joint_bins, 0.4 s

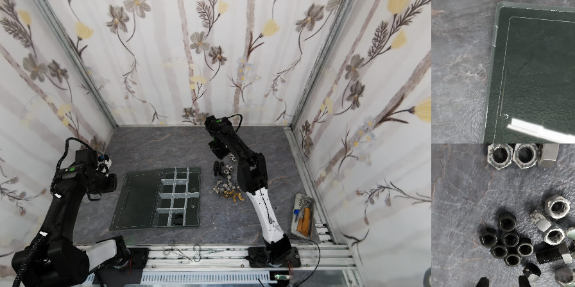R joints 26 141 138 -83 4 80, 442 -96 94, 9 -4 -100, -81 -59 -5, 20. L joints 16 67 59 -64 3 5, 238 365 162, 32 5 -95, 16 -99 0, 20. Camera -130 -74 887, 64 0 -77, -1 -100 0

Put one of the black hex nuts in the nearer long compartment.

124 138 140 125 127 136 54 128 128 128 128 128 128 54
